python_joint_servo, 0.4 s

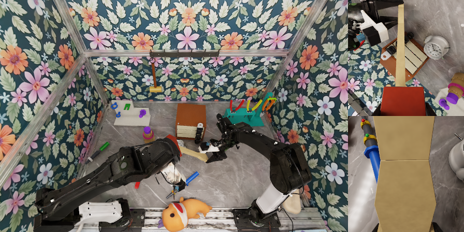R joints 21 98 68 -56 -40 -83, 254 -96 105, -19 62 -76, 96 28 -2, 46. L joints -65 64 79 -62 -19 97, 170 71 303, 56 -43 -71, -22 75 -63, 38. Camera -119 66 889, 64 1 -77, 0 -100 -1
right.servo_j([0.363, 1.708, 1.180, -0.971, -0.705, -1.456])
right.gripper.move(0.046)
left.servo_j([-1.138, 1.120, 1.377, -1.090, -0.333, 1.687])
left.gripper.move(0.038)

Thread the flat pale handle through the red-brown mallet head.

right.gripper.move(0.000)
left.servo_j([-1.146, 1.124, 1.340, -1.031, -0.337, 1.678])
left.gripper.move(0.000)
